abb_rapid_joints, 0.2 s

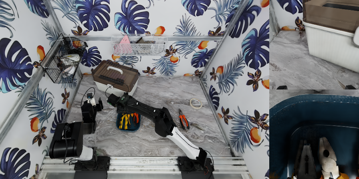R joints 59 150 142 -72 22 61, 338 121 54, 39 -5 -92, -8 -100 2, 40. L joints 6 83 18 53 0 0, 379 338 133, 97 9 -23, 10 -100 0, 63. Camera -134 61 882, 63 0 -78, 0 -100 1
T_ROB_R: MoveAbsJ [58.6,149.8,141.8,-72.0,22.0,60.9], vmax, fine, tool0;
T_ROB_R: g_MoveTo 39.6;
T_ROB_L: MoveAbsJ [5.6,83.1,17.5,52.7,-0.3,-0.3], vmax, fine, tool0;
T_ROB_L: g_MoveTo 63.1;

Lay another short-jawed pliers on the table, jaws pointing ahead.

T_ROB_R: MoveAbsJ [58.3,150.5,140.6,-69.6,22.4,60.6], vmax, fine, tool0;
T_ROB_R: g_MoveTo 40.1;
T_ROB_L: g_MoveTo 64.2;
